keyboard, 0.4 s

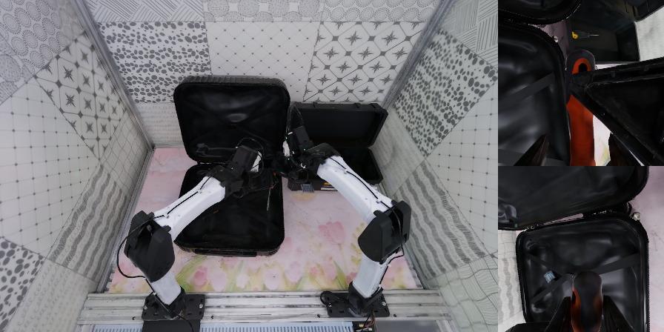R 96 665 515, -46 80 39, 84 53 -10, 29. L 72 671 462, 64 67 38, 76 -63 -17, 54. Camera 895, 0 78 62, 100 0 0

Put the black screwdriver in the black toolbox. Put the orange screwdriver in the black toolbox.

R> d12 f1 w5 k1 e3 x28 L> a23 r19 s13
